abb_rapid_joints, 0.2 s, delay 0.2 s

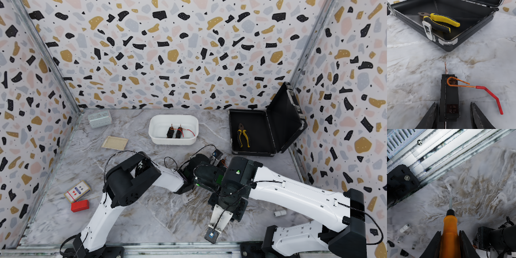R joints 63 73 68 -85 0 -85, 88 -134 181, 0 -1 -100, 54 84 -1, 20. L joints -54 130 69 32 -2 0, 344 -156 30, 55 -69 -48, -78 -63 0, 42. Camera -145 -12 855, 66 -4 -75, -3 -100 3
T_ROB_R: MoveAbsJ [62.5,73.2,68.4,-85.3,-0.1,-85.4], vmax, fine, tool0;
T_ROB_R: g_MoveTo 20.4;
T_ROB_L: MoveAbsJ [-54.3,130.4,69.2,32.0,-1.7,-0.1], vmax, fine, tool0;
T_ROB_L: g_MoveTo 41.6;

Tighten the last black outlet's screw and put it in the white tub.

T_ROB_R: g_MoveTo 0.0;
T_ROB_L: MoveAbsJ [-54.3,130.5,69.2,32.0,-1.6,-0.1], vmax, fine, tool0;
T_ROB_L: g_MoveTo 36.7;
